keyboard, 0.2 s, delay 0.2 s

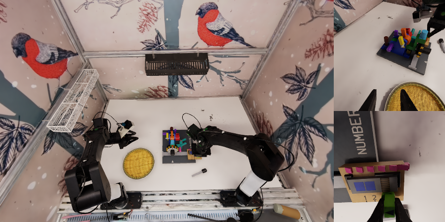R 177 833 345, 0 100 1, 100 0 -5, 12. L -186 699 400, 76 52 39, 46 0 -89, 32. Camera 883, -1 77 64, 100 1 0

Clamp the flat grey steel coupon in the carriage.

R> e1 x12 L> x1
